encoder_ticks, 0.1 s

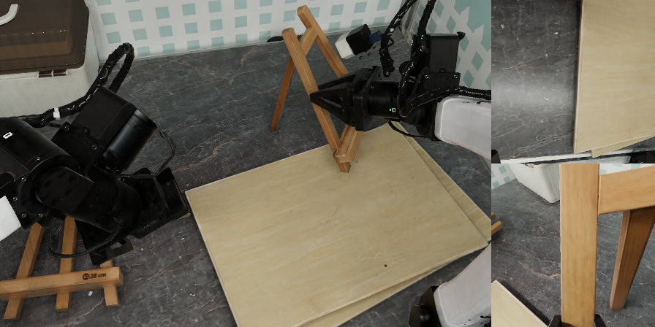R joints -11 89 50 4 -58 -20, 393 -234 178, 57 76 -32, 75 -64 -17, 18. L joints -51 80 74 -61 4 -62, 196 59 180, 18 -32 -93, 20 -92 35, 88. Camera -118 -2 728, 58 -12 -81, -20 -98 0
1926,3055,2618,2089,1383,1816,18,1473,2963,2891,1352,2098,1341,88

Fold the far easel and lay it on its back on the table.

1928,3055,2617,2105,1385,1817,0,1473,2963,2891,1352,2098,1341,88
